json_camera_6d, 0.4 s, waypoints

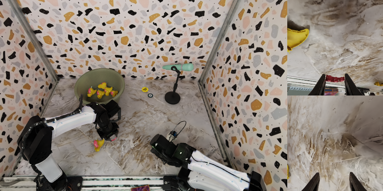R 74 286 801, -25 20 95, 78 63 7, 49. L -169 232 839, 18 71 68, 79 -52 33, 31. Camera 876, 3 -65 -76
{"right": {"position": [0.074, 0.286, 0.801], "rotation": [0.579, -0.753, 0.312, 0.777, 0.626, 0.068], "gripper": 0.049}, "left": {"position": [-0.169, 0.232, 0.839], "rotation": [-0.583, -0.477, 0.658, 0.791, -0.517, 0.327], "gripper": 0.031}}

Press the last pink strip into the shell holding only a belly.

{"right": {"position": [0.206, 0.310, 0.816], "rotation": [0.850, -0.410, 0.331, 0.526, 0.696, -0.489], "gripper": 0.050}, "left": {"position": [-0.232, 0.230, 0.863], "rotation": [-0.253, -0.610, 0.750, 0.926, 0.071, 0.370], "gripper": 0.000}}
